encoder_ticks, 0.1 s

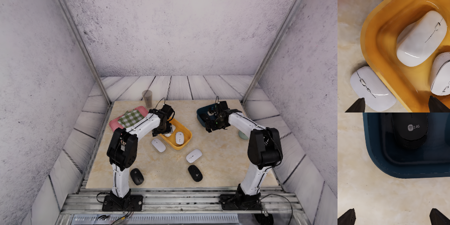R joints 9 107 79 -42 -3 -9, 423 -235 93, 34 9 -94, 31 -95 2, 86. L joints -30 113 91 -56 -5 -40, 376 102 102, 23 -4 -97, 16 -98 8, 73. Camera -124 63 885, 65 0 -76, -1 -100 -1
2151,3271,2948,1571,2010,1940,86,1708,3335,3085,1411,1993,1592,73

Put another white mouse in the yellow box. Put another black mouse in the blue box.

2193,3185,2855,1567,2032,1982,86,1700,3290,3031,1401,1966,1441,72
